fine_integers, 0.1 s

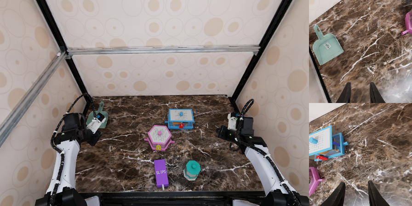R 354 -308 174, 67 14 -73, -14 -94 -31, 36. L 321 343 198, 60 -21 -77, -52 -83 -18, 27. Camera -109 38 907, 67 2 -74, 2 -100 -1
35431,-30779,17387,-26913,3493,-10237,3628,32094,34347,19797,27987,-9001,10585,2695

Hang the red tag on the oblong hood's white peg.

33763,-31435,18495,-26742,3173,-9335,3680,32119,34341,19814,27980,-9003,10588,2704
